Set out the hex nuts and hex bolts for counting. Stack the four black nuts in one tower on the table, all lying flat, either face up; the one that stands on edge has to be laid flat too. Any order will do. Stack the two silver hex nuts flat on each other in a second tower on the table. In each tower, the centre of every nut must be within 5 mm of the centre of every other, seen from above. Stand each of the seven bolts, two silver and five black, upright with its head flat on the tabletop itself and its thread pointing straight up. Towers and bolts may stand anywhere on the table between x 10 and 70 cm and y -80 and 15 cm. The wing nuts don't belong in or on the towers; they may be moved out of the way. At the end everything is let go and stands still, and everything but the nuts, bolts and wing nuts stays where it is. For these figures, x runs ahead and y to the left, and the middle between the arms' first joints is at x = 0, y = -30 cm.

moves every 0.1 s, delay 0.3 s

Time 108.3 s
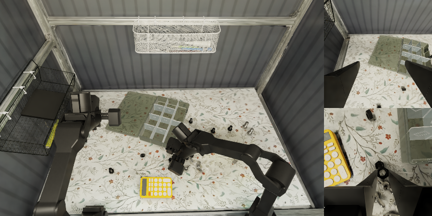C551 R512709346461591515537500593019 L437651366500565576600499501086

hold
hold
R498503500
R496505501
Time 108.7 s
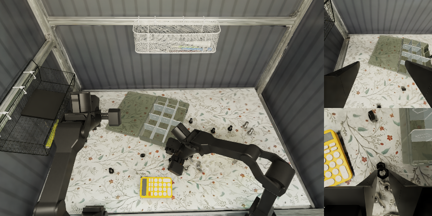C551 R512709346462591515537500593019 L437651366500565576600499501086

R495506501
R495506501
R496505502
R496506501
R497505501
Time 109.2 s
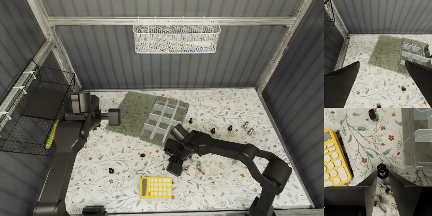C551 R510711346462591515536500593019 L437651366500565576600499501086

R499505501
R500504501
R500503500
R500501500500500500514
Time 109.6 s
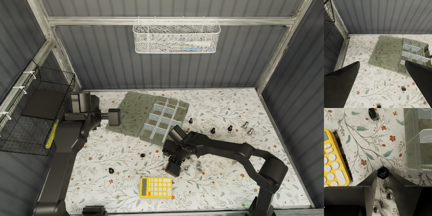C551 R509713346462591515536500593019 L437651366500565576600499501086

R501501500499501500512
R501500500499501500507
R500499500500500500495
R500493500
